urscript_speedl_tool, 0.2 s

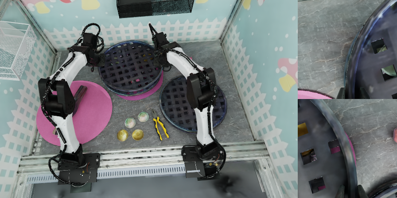R 57 783 633, -3 89 45, 100 5 -2, 18. L -300 776 639, -3 87 49, 100 4 -1, 17. Camera 899, -2 89 46, 100 2 0

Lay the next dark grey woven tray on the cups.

speedl(in_tool([0.000, -0.001, 0.000, 0.01, 0.01, 0.01]), a=5) # right
rq_move(170) # right
speedl(in_tool([-0.001, 0.001, 0.000, -0.01, 0.00, 0.02]), a=5) # left
rq_move(171) # left
